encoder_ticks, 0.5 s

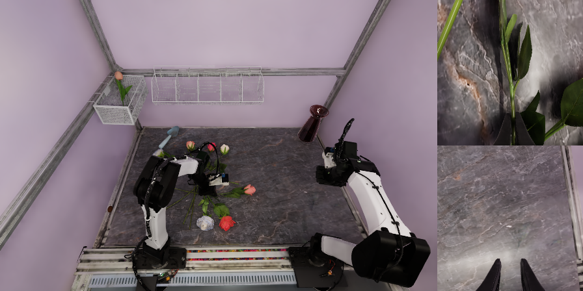R joints -12 66 58 -58 0 -3, 260 -362 173, 40 -8 -91, -18 -98 1, 24. L joints -24 109 62 -39 31 62, 271 93 18, -17 -49 -85, -98 -1 19, 3. Camera -154 86 866, 66 -2 -75, -1 -100 1
1906,2798,2712,1390,2049,2014,24,1780,3293,2755,1601,2398,2759,3

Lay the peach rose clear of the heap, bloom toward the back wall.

1906,2798,2712,1390,2049,2014,24,1782,3219,2854,1426,2398,2760,0
